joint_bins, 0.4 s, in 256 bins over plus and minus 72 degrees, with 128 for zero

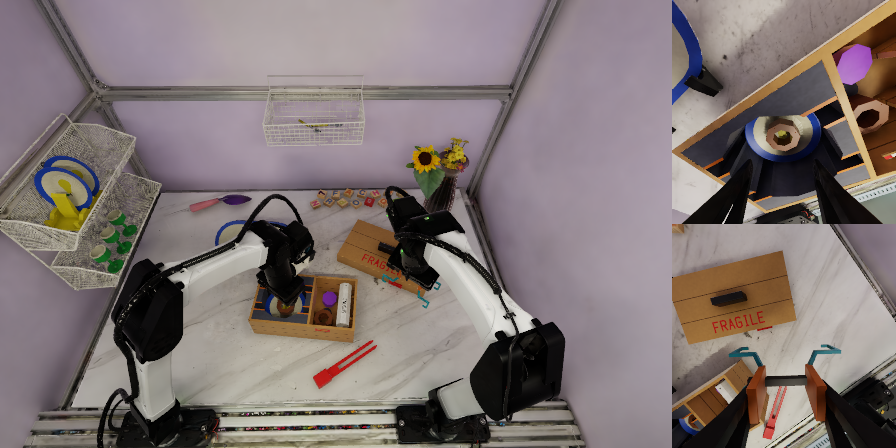R joints 16 83 78 -73 14 53, 281 -256 196, 23 -18 -95, -62 -78 0, 62. L joints -41 112 90 -67 0 0, 282 61 95, 2 -1 -100, -64 -77 -1, 57. Camera -125 -61 881, 63 -2 -77, -2 -100 0

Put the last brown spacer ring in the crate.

128 128 128 128 128 128 168 128 130 123 137 128 128 162
